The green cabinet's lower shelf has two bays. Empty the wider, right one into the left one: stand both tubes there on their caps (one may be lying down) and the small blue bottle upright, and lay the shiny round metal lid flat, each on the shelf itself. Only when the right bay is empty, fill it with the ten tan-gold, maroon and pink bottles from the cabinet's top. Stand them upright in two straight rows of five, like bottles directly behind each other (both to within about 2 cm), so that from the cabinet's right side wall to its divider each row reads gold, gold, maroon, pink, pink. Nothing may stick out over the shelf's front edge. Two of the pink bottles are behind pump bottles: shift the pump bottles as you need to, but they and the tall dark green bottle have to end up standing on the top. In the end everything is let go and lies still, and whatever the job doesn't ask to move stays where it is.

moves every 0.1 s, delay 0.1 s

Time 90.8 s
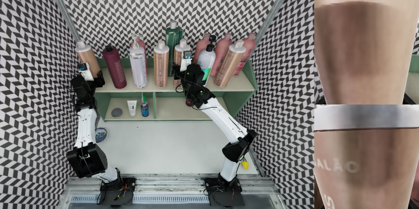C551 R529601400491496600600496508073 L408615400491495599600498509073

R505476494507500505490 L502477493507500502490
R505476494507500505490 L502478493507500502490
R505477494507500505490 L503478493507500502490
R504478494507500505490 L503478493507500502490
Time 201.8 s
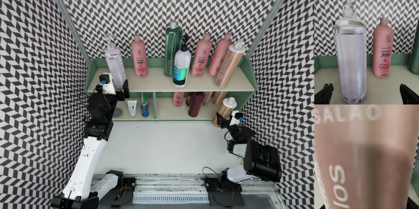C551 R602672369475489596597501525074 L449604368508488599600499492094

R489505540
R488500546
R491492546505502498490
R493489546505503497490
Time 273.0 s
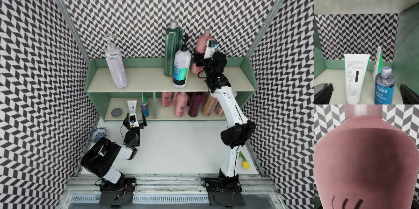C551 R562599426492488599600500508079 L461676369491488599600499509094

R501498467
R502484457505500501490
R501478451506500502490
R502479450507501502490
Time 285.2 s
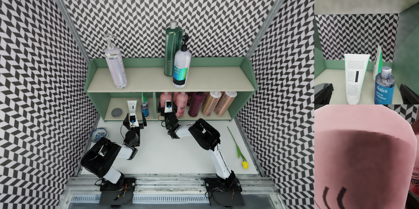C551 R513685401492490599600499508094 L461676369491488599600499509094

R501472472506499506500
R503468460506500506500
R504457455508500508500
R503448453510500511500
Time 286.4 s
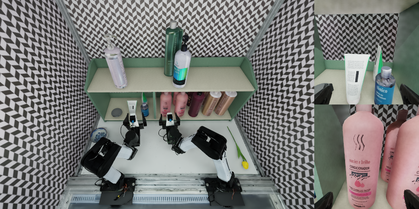C551 R516688375494495600600493505094 L461676369491488599600499509094

R497464485508497510500
R497464485508496510500
R497464485507496510500
R497464485507496510500
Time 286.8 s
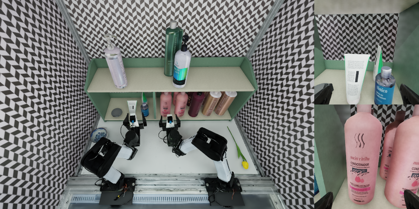C551 R516688372495495600600492505094 L461676369491488599600499509094

R496464488508496511500
R495466491508496510500
R495467494507496510500
R495467494507496510500
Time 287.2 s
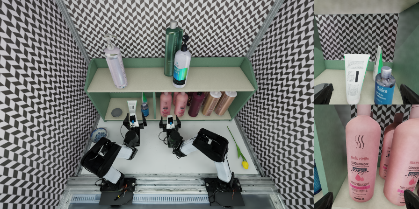C551 R516687371495495600600492505094 L461676369491488599600499509094

R495468494507496510500
R495468494507496510500
R495471495506496509500
R496479497505497507500
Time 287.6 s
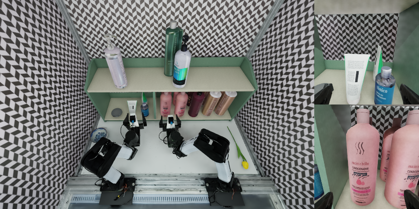C551 R516683370494492599600496505094 L461676369491488599600499509094

R497490499502497504500
R497498500
R497501500
hold
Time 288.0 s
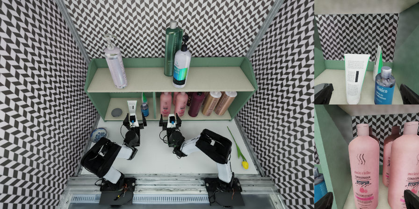C551 R515679369493488599600501508094 L461676369491488599600499509094

hold
hold
hold
hold
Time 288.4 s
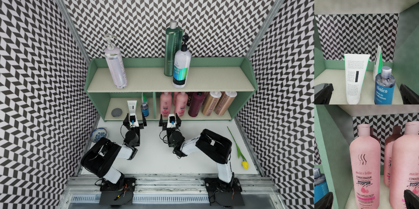C551 R515679369492488599600502508094 L461676369491488599600499509094

hold
hold
hold
hold
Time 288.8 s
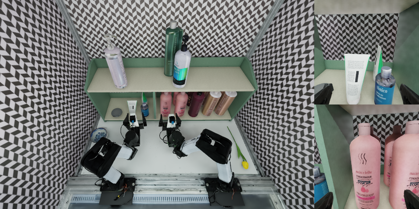C551 R515679369492489599600501508094 L461676369491488599600499509094

hold
hold
hold
hold
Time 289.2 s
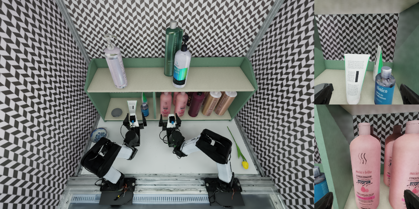C551 R515679369492489599600501508094 L461676369491488599600499509094

hold
hold
hold
hold
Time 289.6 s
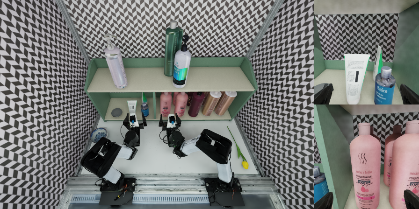C551 R515679369492489599600501508094 L461676369491488599600499509094

done
